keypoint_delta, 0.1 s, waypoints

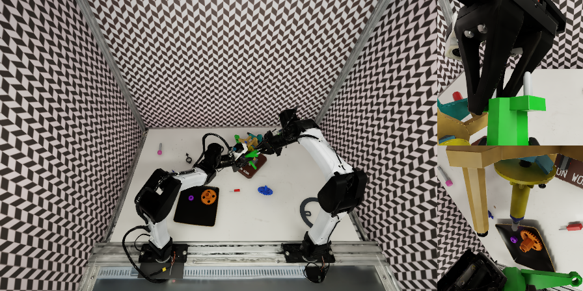R 169 650 496, -68 72 14, 61 65 -46, 17. L 129 665 472, 96 8 28, 26 15 -95, 27. Camera 881, -1 78 63, 100 2 0

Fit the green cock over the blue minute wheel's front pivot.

R499500500511512491490490507 L500499499493497529506505477
